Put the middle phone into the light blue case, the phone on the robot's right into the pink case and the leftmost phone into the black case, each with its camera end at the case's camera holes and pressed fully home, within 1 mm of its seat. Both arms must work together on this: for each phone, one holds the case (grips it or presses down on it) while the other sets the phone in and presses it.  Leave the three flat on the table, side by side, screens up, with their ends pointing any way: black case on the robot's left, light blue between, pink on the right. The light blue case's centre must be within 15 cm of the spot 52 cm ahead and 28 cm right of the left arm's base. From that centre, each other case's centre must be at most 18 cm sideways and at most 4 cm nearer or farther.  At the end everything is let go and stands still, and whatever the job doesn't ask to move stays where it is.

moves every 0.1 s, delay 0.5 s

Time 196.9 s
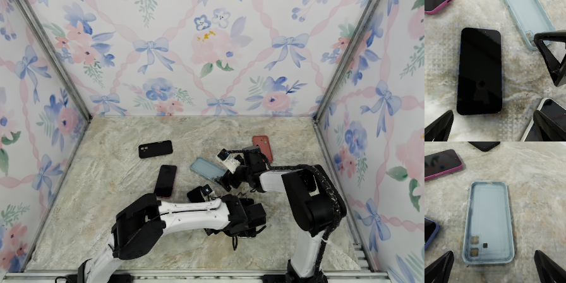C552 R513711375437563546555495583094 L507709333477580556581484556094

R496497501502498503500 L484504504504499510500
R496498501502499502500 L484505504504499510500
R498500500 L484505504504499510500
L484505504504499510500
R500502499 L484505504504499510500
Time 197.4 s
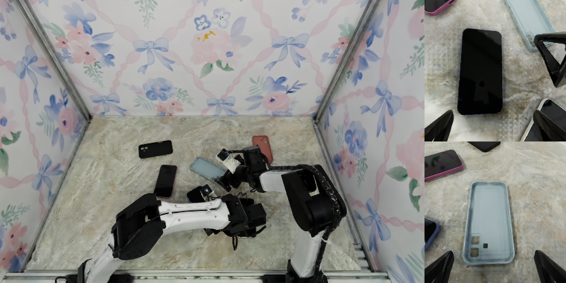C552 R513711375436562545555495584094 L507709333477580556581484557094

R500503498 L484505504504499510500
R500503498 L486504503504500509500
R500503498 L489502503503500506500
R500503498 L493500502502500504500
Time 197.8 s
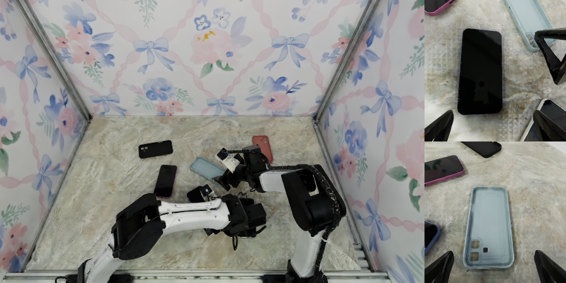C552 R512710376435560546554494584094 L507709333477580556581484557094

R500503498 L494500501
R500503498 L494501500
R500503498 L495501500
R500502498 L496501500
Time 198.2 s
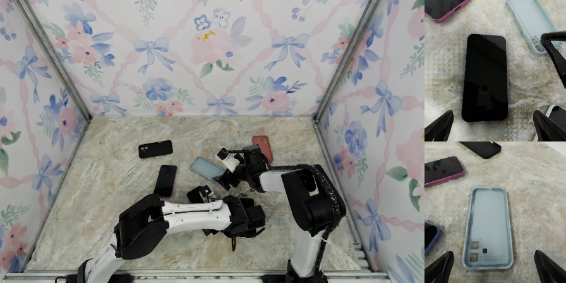C552 R512710376435560546554493584094 L504710334472577558581487557094

R500502498 L496501500
R501502498 L496501500
R501502498 L496501500
R500509497497500500500 L493508502499500504500
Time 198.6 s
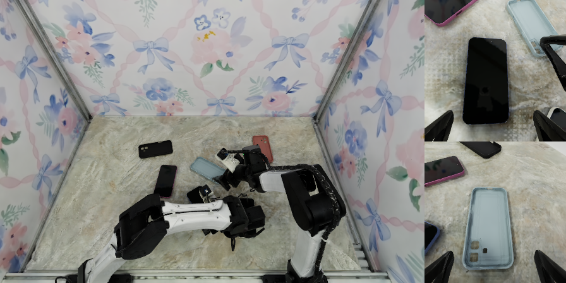C552 R511710376435560546554494584094 L504710334471576558581488557094

R499515496496500499500 L491515505498500506500
R498524496493500499500 L488525507497500509500
R498528496492500498500 L487531508496501510500
R499526499493500498500 L489531509496501510500
R499522502494501499500 L492528508497501509500
R498514504496501500500 L494523506497501508500
R501517501495501498500 L497518505498501506500
R504517498494502497500 L495517502496500505500
R505517496494502497500 L493517500496500504500
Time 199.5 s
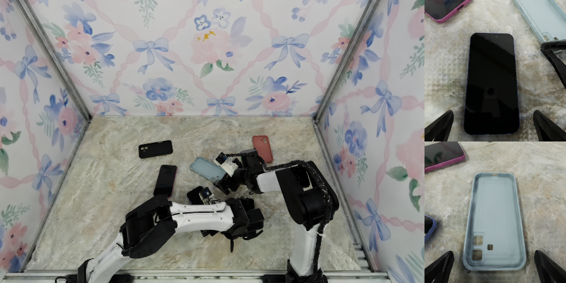C552 R511720374436565540553499585094 L501719335463575555582498557094

R507517494494502496474 L493517498495499503466
R507517494494502496474 L492517498494499503466
R508517493493503496485 L492517497494499503482
R508517493493503495494 L493517497494499503488
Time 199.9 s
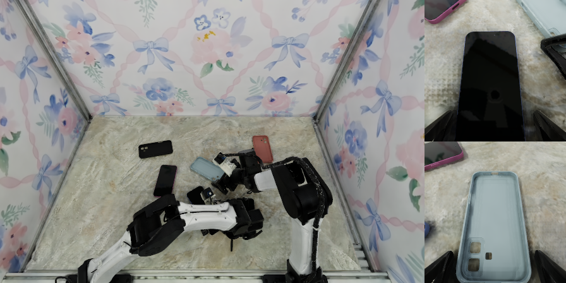C552 R509720376434563540552500586094 L502720337461572557583500556094

R508517493493503495494 L493517497494499503488
R508517493493503495494 L492517497494499503488
R508517493493503495504 L493517497494499503490
R508517493493503495500 L493517497494499503490
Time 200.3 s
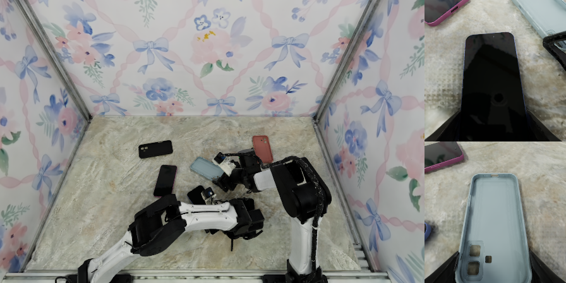C552 R509720376433563540551500586074 L501720337461572558583500556072

R508511493495503496500 L493510497494499502490
R508504494496503496500 L492504497494499502490
R507490495500500498500 L493486497494499501490
R506475496503497499500 L493468497495499501490
R507473499503486499500 L491452499495505500490
R508472504504475499500 L490437503497511499490
R506474510505467500500 L486440508498523498490
R505482508504462501500 L483451513499533499490
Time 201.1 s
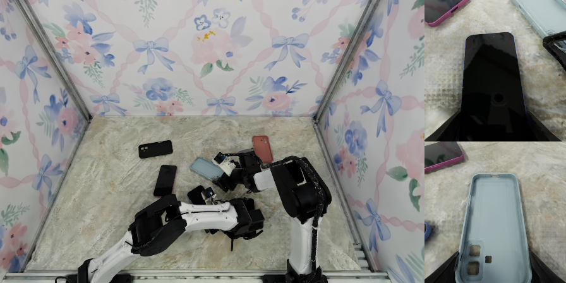C552 R509720376433563540551500586074 L501720337461572557583500556072

R503501495499462500500 L483471517500542500490
R503512486495464500500 L492483522501548498490
R503515481493474501500 L501487524502552495490
R502512481493483503500 L509485526503555493490
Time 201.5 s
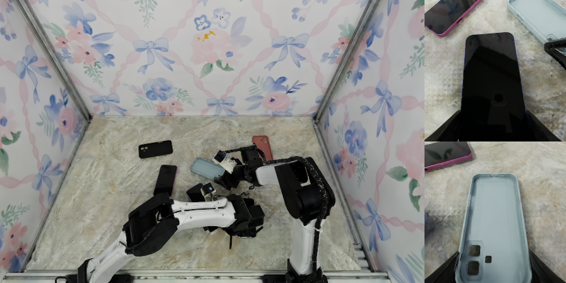C552 R511714380430564532538496592074 L500709337465574557587502549072

R502507483493491504500 L514481527504557490490
R502507487494495503500 L517479526505558489490
R503505490495497502500 L518477524506560488490
R503503492496498501500 L519475522507561487490
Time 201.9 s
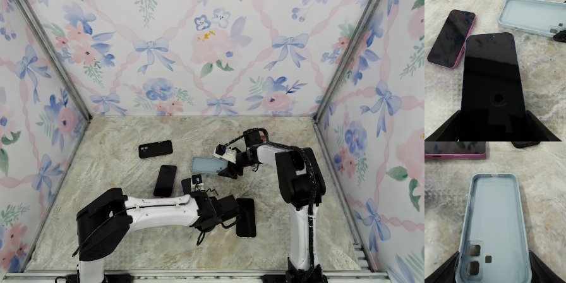C552 R511718383426567508507495600074 L486706339485578561599510512072

R504503492496499501500 L519474519508562486490
R504503493496499501500 L518472517509562485490
R505503493496499501500 L517473513510561485490
R504503493496499501500 L517474512510560485490
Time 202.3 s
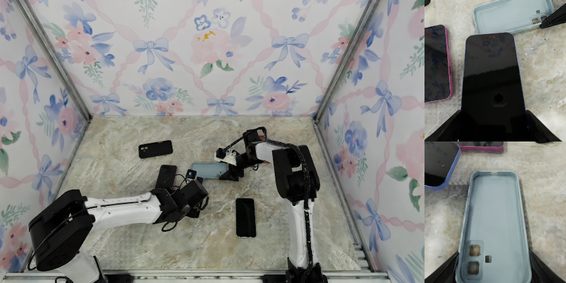C552 R511720381424565501500498600074 L480709344514583554594506466072

R504503493496499500500 L518478511509558486490
R504503494496499500500 L516482509508555486490
R505502494496499500500 L517489504507548487490
R505503494497500500500 L517494500506541487490
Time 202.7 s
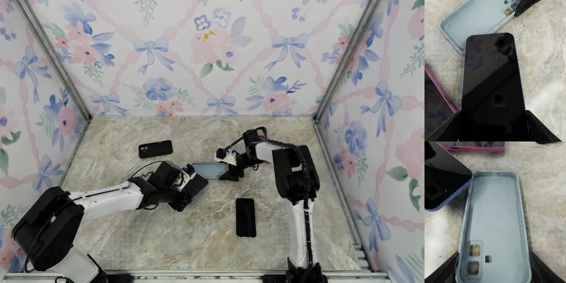C552 R511720381424565501500499600074 L476709350541584535567498426072

R505502494497500500500 L519496496506530487490
R505502494497500501500 L519494496505520487490
R505502494497500501500 L517487500505512487490
R505503494497500500500 L517483503506508487490
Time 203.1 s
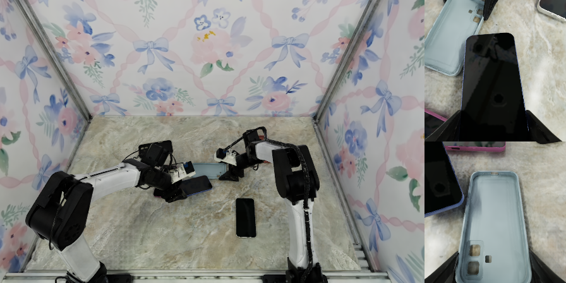C552 R511720381424565500499499600074 L476710355555583511527495404072

R505502494497500500500 L516481505505506487490
R505502494497500501500 L516480505505505487490
R505502494497500501500 L515480506505505487490
R505502494497500500500 L515481506505505488490
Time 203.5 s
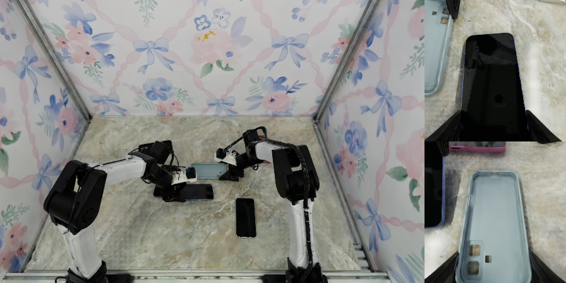C552 R511720381424565500499499600074 L477715353557582499507494400072

R504502494497500500500 L515481506505504488490
R504502494497500501500 L515481506504504488490
R505502494497500501500 L515481506504504488490
R505502494497500500500 L515481506504504488490
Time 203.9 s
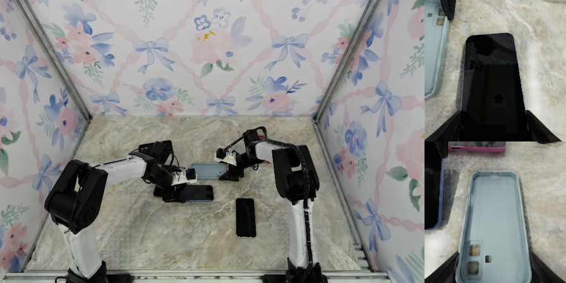C552 R511720381424565500499499600074 L477715353557582498505494400072

R505502494497500500500 L515481506504504488490
R505502494497500501500 L515481506504504488490
R505502494497500501500 L515481506504504488490
R505502494497500500500 L514482505504504489490
R504502494497500501500 L512485504504503490490
R505502494497500501500 L508488502502502492490
R505502494497500500500 L506491501502501494490
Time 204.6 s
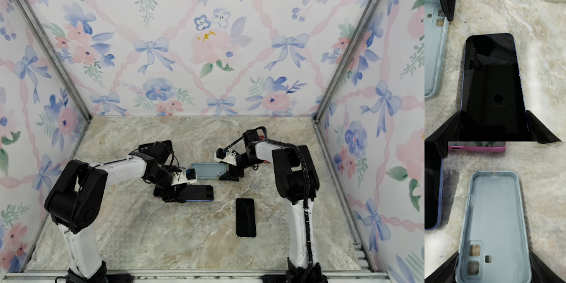C552 R511720381424565500499499600074 L478714353558581498505494400072

R505502494497500500500 L505491500501501495490
R504502494497500501500 L504492500501501495490
R505503494497500501500 L504492500501501496490
R505502494497500500500 L504492500501501496490
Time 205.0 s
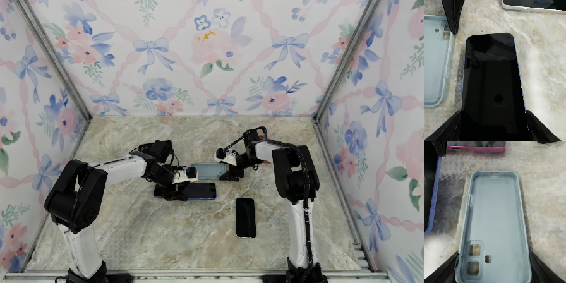C552 R511720381424565500499499600074 L480712354562578499502497400072

R505502494497500500500 L504492500501501496490
R505502494497500501500 L504492500501501496490
R505502494497500501500 L504492500501501496490
R505502494497500501500 L504493500501501496490
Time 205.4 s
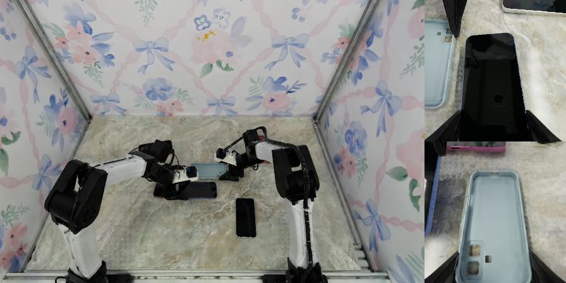C552 R511720381424565500499499600074 L480712354563578499502497400072

R504502494497500500500 L503494500501501497490
R504502494497500500500 L501495500
R504502494497500500500 L501495500
R505502494497500501500 L500496500
R506503494497500501500 L500496500
R503502496 L501496506502500498490
R501501497499500500500 L501496512503501498490
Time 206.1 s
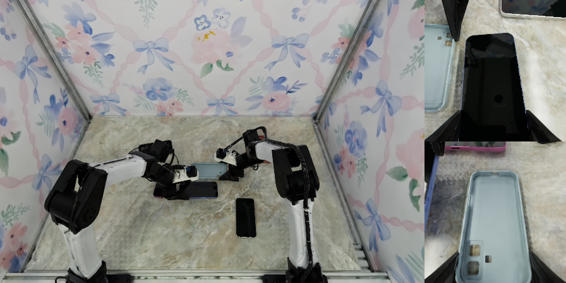C552 R511720381424565500499499600074 L481711354565576499501497400072

R500501498 L502496526505502497490
R500500500 L502498539506502497490
L501505544506503497490
L500508542505503498490
R502500501500500500517 L501509539504504498490
R502500501500500500517 L503507538504505497490
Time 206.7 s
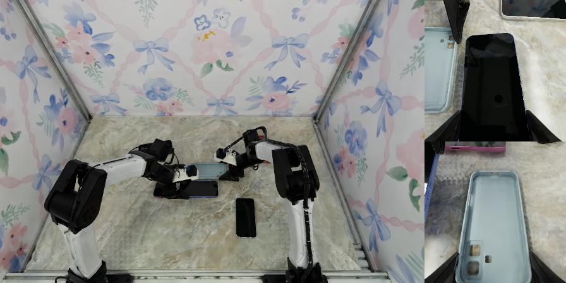C552 R511720381424565500499499600074 L482709357566575501500501400072

R501500501500500500512 L508510528501504497490
L512514516497503498490
L512516503494502499490
L510515497494501500490
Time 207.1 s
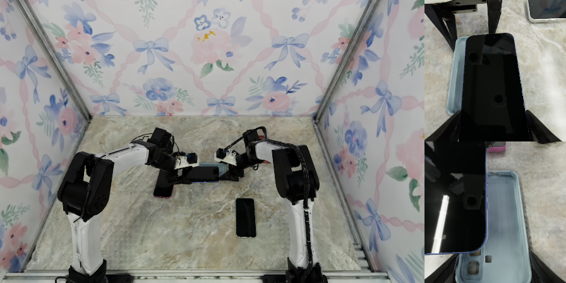C552 R511720381424565500499499600079 L482709374569572506499510401072

L507511494494501500490
L506507493495501500490
L505505494496500500490
L503506495496500500490
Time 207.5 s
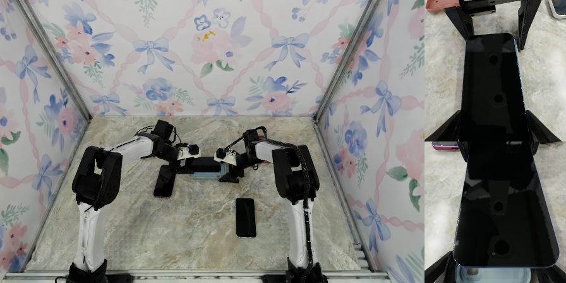C552 R511720381424565500499499600090 L484712384571570507496514401072

L503506495496500500490
L503506495496500500490
L503506495496500500490
L503506495496500500490
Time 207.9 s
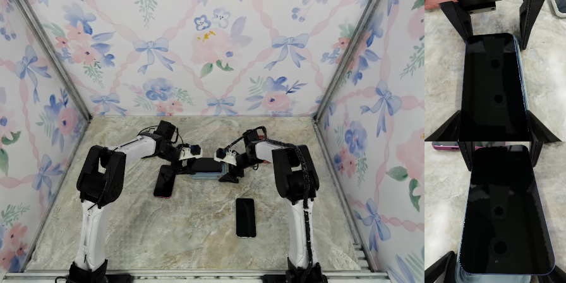C552 R511720381424565500499500600090 L485713384571570506496513401072

L503506495496500500490
L502504496
L501501498
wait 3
L502501499
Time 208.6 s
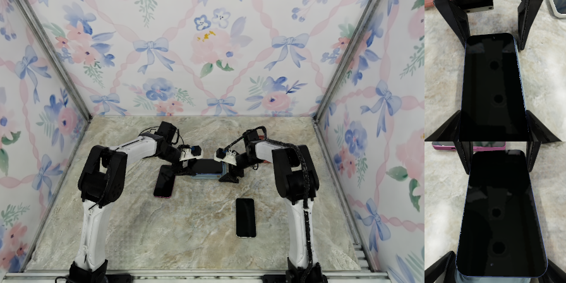C552 R511720381424565500499500600090 L486714382571570503495510401072

L504502499
L506503498499500500490
L508503498
L508504499499500500490
L507503500
R500500500500500500477 L504503502499500500490
R500500500500500500477 L502504502
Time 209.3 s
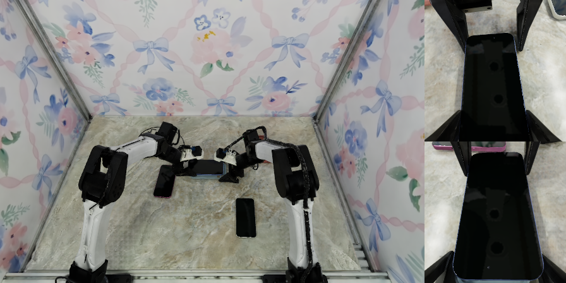C552 R511720381424565500499499600090 L487714382571570503495508400072

R501500500500501500487 L501506503
R500500500500501500494 L500509500499500501490
R500500500500501500494 L500508500
R500500500500501500494 L500505501
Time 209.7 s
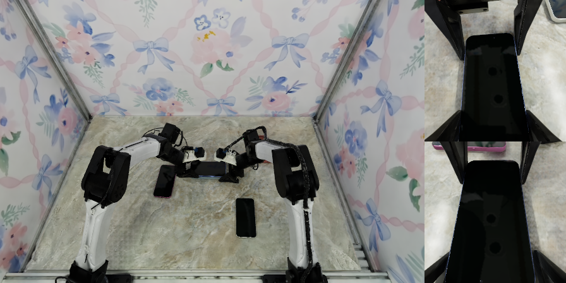C552 R511720381424565499499499600081 L489716381571570501495506400072

R501500500500501500504 L499503501500500501522
L499503501500500501522
L499504500500500501516
L497507499
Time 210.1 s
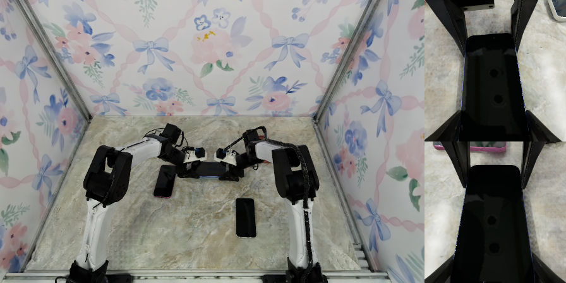C552 R511720381424565499499499600074 L490717381571571500495505400072

L496509498499499503500
L496509499499499503500
L496509499499499503500
L496509499499499503500
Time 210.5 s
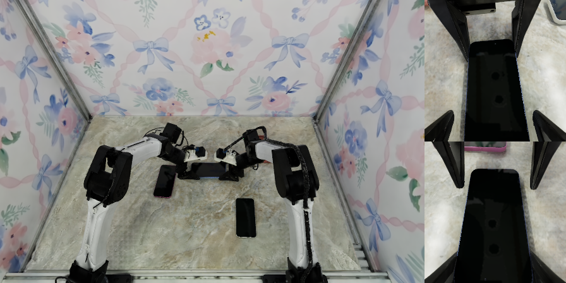C552 R511720381424565499499499600074 L490716382572569500494506400092

L496505499500499503500
L496502499501499503500
L496494499502499502500
L496487499504499501500
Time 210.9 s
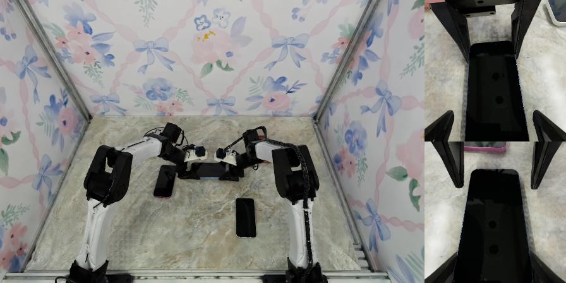C552 R511720381424565499499500600074 L491715382572569500494506400093

L496485499504499501500
L496482499505499501500
L496483499504499501500
L496486499504499501500
L501491498501500500460
L507493498498501499460
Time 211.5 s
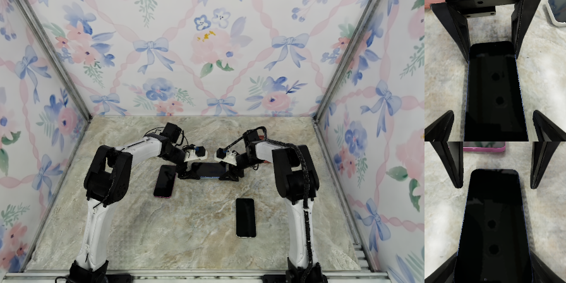C552 R511720381424565499499500600074 L491715382573569500494506400093

L517494498494504495460
L525497498490506493460
L521513495488506494460
L512526490488504498474
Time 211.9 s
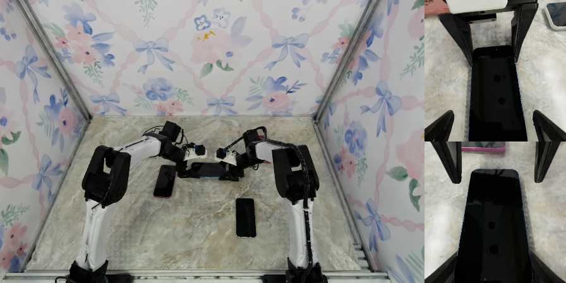C552 R511720381424565499499500600074 L491713382573568501494508400075

L503527488490502500492
L499521492494501501500
L498511496
L498508497
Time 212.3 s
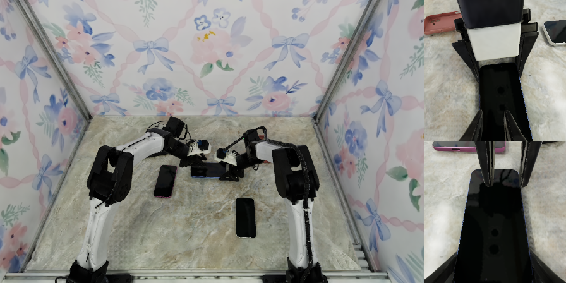C552 R511720381423564500499500600074 L498709385579562496490507401007

L496512497498500503500
L495518496498499504500
L493525495497499506500
L491531494496499508500
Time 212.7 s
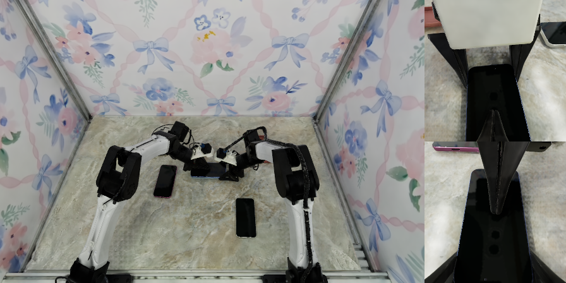C552 R511720381423564500499500600074 L500715382579560490488499401000

L489537492496498509500
L487543491495498511500
L484551490494498513500
L482557488493497514500
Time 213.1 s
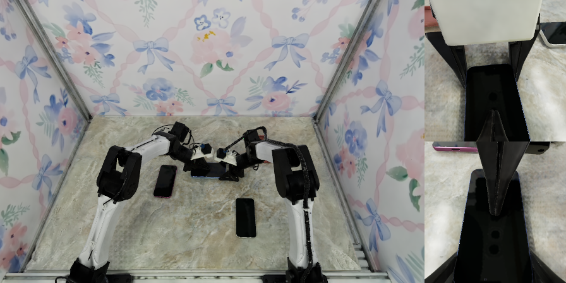C552 R511720381423564500499500600074 L500716382579560489488499401000

L481558487492497515500
L480560486492497517500
L480560486492497517500
L480559487492497517500
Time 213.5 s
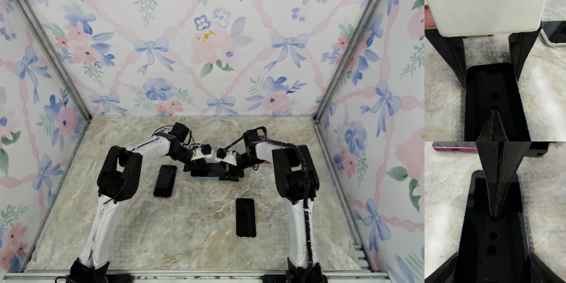C552 R511720381423564500500500600074 L500717382579560489487499401000

L481559486493497517500
L481559486493497518500
L482552487493497517500
L483546488494497516500
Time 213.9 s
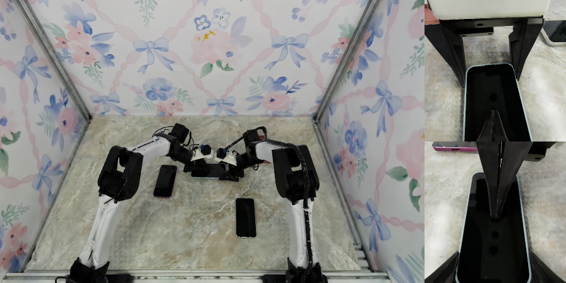C552 R511720381423564500500500600074 L500717382580558488487498401000

L487527491496498512500
L491508493498499509500
L491488496500499508522
L491468499501499506522
L485459502502499507540
L479451505505499508540
L477457504506500509540
L477468501505500509540
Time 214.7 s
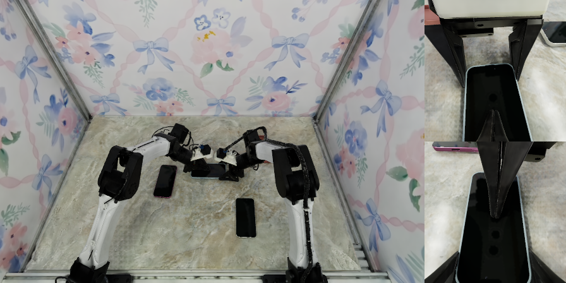C552 R511720381423564500500500600074 L500717382580559488487496401005

L480483500503499508527
L483493499502499507512
L487494499502499506500
L489493501503499505500
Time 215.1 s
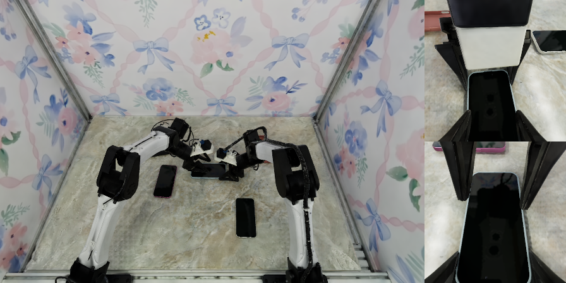C552 R511720381423564500500500600074 L499707382578561487486496401066

L489493502504499505500
L490492503505499505500
L490492504505499505500
L490492504505499505500
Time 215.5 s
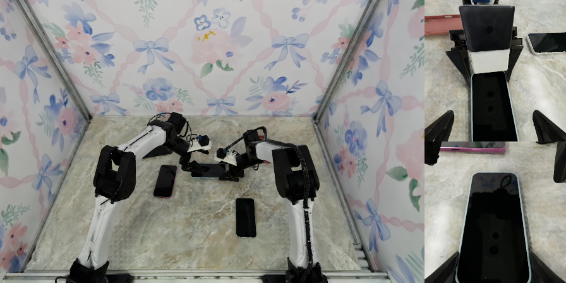C552 R511720381423564500500500600074 L496704381577563486486495401092

L490492504505499504500
L490493503505499504500
L490493503505499504500
L490493503505499504500
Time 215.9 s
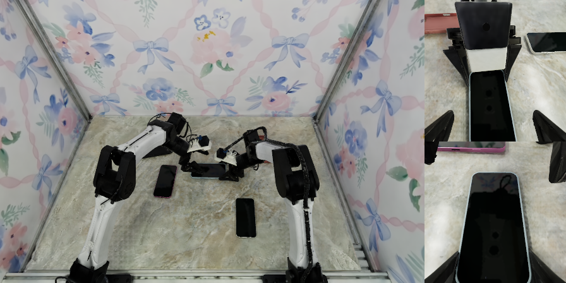C552 R511720381423564500500500600074 L496704381576563486486494401093

L490493503504499504500
L490493503504499504500
L491493502504499504500
L492493502503499503500
L493493501503499503500
L493493501503499503500
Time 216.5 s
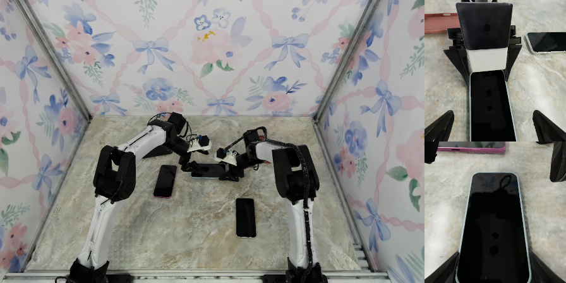C552 R511720381423564500500500600074 L496704381576563486486495401093

L493493501503499503500
L493493501503499503500
L493494501503499503500
L493494501503499503500
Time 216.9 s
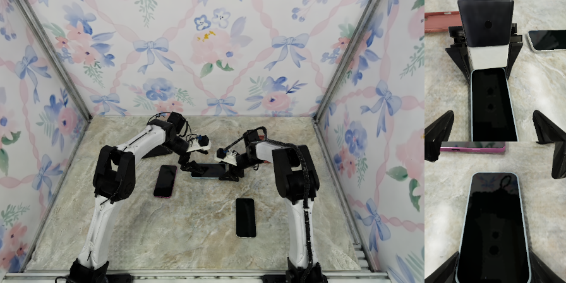C552 R511720381423564500500500600074 L495704382576564487487496401093

L493495500502500502500
L494498500
L494500499
L495500500
L495500500
L495500500
R499493502502499501520 L495500500
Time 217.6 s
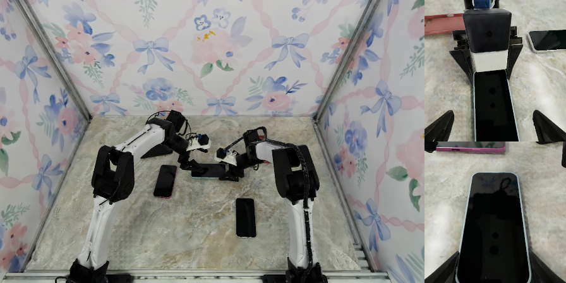C552 R511720381423564500500500600074 L495702382575565488487498401093

R497485503503499504520 L495500500
R497485502502499503513 L495500500
R497486500501499503500 L495500500
R497480500502499503500 L489499502501498502500
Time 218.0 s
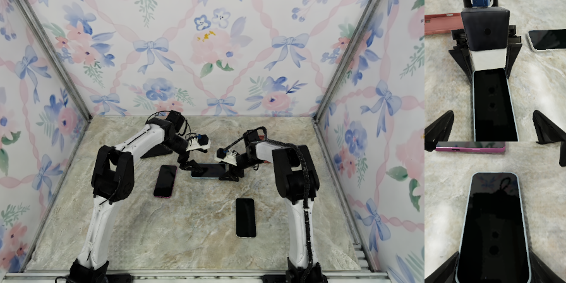C552 R511720381423564500500500600074 L495702382575565488486497401093

R497473500503499503500 L483498505501497502500
R497455500505499504500 L465495511501494501500
R497436500507499504500 L451492517502493500500
R507426506508507501500 L434493521503490500500
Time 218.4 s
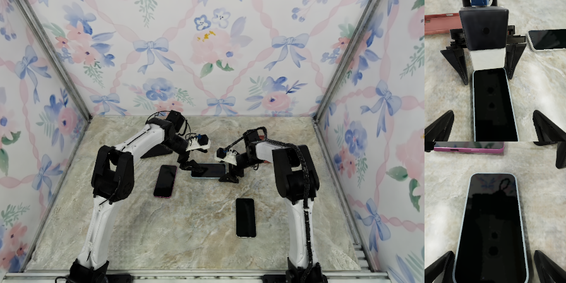C552 R511720381423564500500499600093 L494702382575565488486497401093

R516426510507515498500 L426494524503489500500
R528446516503526493500 L424500523503489500500
R538468519497535491500 L425504523503490499500
R544485524494541490500 L428510521503491499500
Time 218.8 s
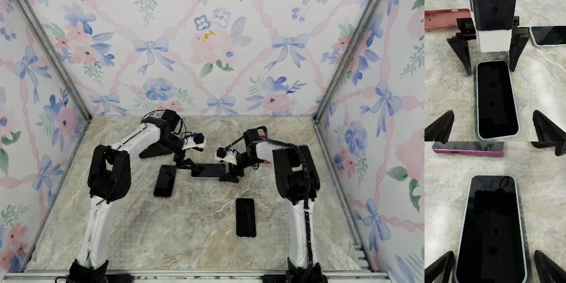C552 R511715382423564502500497600093 L486701385575566493492498400093

R546491527492544489500 L429516521502492499500
R547490530492545490500 L436522521502493498500
R548487531493546491500 L442530521501493497500
R549486531493547493500 L455535514498495497500
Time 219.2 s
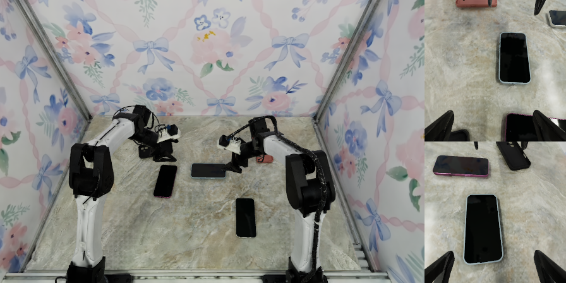C552 R517699385429567520517489598093 L459700395574566507508503400093

R549484533493547494500 L466533511498496496500
R548486533492547495500 L480524508498499496500
R548494530490547497500 L489518504498500496500
R546506523487545499500 L498513502498501496500
